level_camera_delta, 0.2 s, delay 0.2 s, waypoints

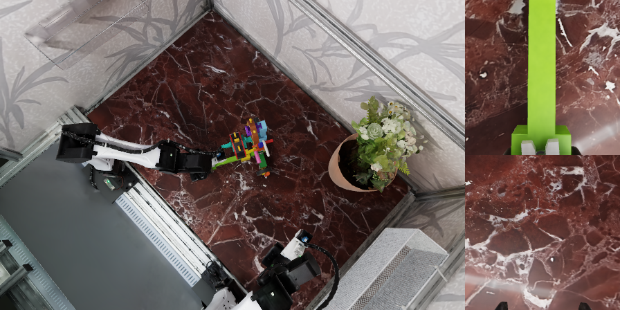R 159 951 -88, 25 91 34, 81 0 -59, 46. L -88 1110 201, 46 88 13, 29 -1 -96, 34. Camera 1166, 0 98 21, 100 0 0

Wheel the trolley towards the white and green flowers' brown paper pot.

R500500500500500500501 L509502528500518498496
